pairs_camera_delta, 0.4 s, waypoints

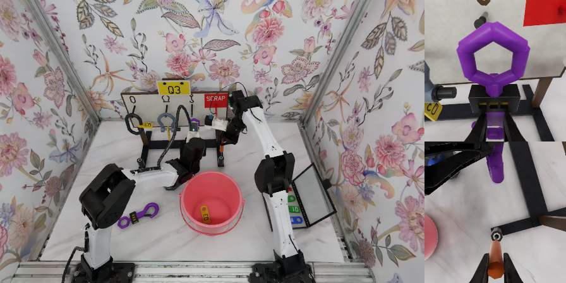R 42 1 924, -43 52 74, 24 -73 64, 17. L -77 -20 917, -3 -60 80, 100 4 6, 20. Camera 880, 1 -64 -77

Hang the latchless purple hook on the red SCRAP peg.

R: grip=-17 | L: position x=-4 y=-3 z=-28 rotation rx=+2.1 ry=+0.9 rz=-2.2 grip=-20
